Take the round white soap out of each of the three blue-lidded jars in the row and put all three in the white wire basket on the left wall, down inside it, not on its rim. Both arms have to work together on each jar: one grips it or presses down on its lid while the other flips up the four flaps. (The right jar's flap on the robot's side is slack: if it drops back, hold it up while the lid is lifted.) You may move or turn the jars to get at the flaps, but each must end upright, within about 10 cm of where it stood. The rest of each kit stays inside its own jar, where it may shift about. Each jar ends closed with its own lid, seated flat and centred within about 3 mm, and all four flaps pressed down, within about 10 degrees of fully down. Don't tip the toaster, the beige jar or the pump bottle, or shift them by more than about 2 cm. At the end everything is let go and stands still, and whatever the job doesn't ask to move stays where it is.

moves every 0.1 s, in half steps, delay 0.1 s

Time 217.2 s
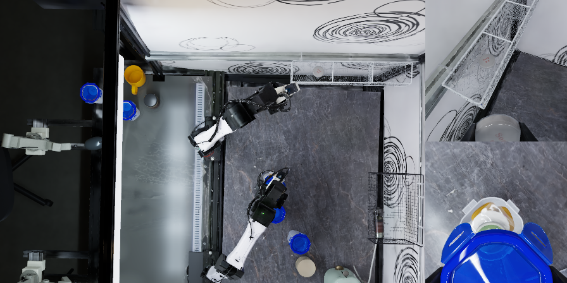C589 R561957208527592528587489452086 L567888301574557537543503410039

L506500506
L504496502
L504496500
hold
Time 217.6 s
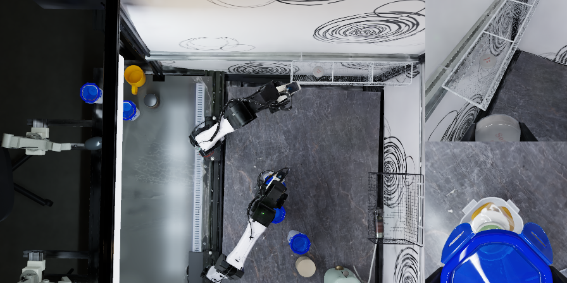C589 R561957208527592528587489452086 L568888302574557537542504409039

hold
hold
hold
hold
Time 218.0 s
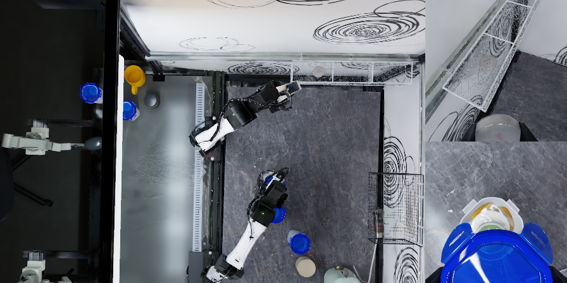C589 R561957208527592528587489452086 L569888302574556537542504409039

R502502506 L508504506
R504506512 L516506512
R509510522502498500500 L539512527498500502500
R513512532 L555518539
R513512540 L567522548496500504500
R513510542 L571520550496500504500
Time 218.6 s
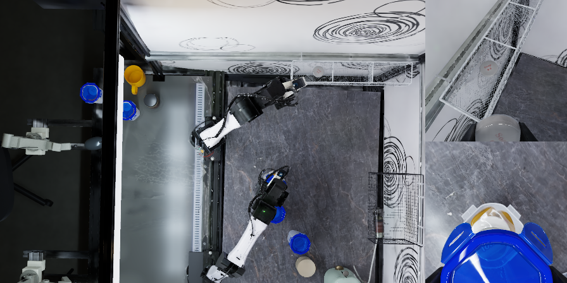C589 R563959211527592528587489452086 L576891308573559536542503409039

R505508530 L547508533
R499510520 L537508531498500502500
R496512516 L531514529
R496516514 L531520535496498504500
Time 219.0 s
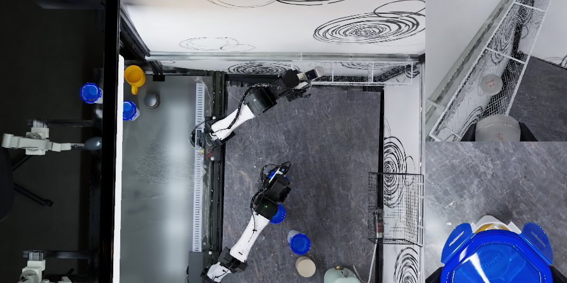C589 R565961215528592529587489453086 L585893313573559535542503409039

R496520512498498502500 L527538539494496510500
R496522510 L521540535492496510500
R494528508494498504500 L513540526492496510500
R494532508494498504500 L507536520492498510500
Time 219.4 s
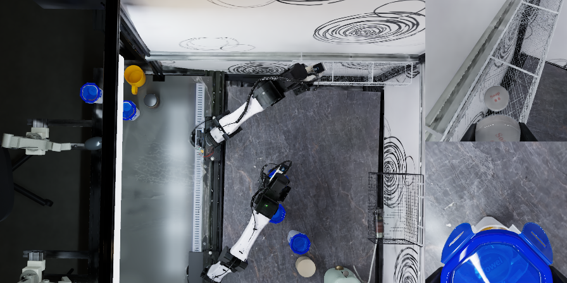C589 R565962215527592528587489453086 L590898319570563534543502410039

R494532506494498504500 L506532516494498508500
R494522504 L504528514494498508500
R496516502496500502500 L502528510494498508500
R498518502 L502528510494498508500
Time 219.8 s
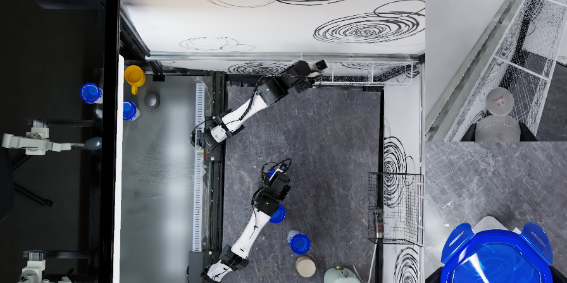C589 R565965215526593527587489453086 L592901321569565533543501410039

R500520500 L502526510494498508500
R500520500 L502526512494498508500
R500520500496500504500 L502526512494498508500
R500522500496500504500 L498524508494498508500
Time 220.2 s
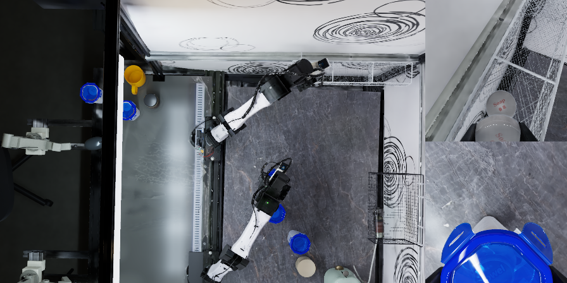C589 R565966216526593526587489453086 L594904322567567532543501410039

R498522498494500504500 L494522506494498508500
R498520498 L492518504496498506500
R498514498 L492514504496498506500
R498512498 L492514502496498506500
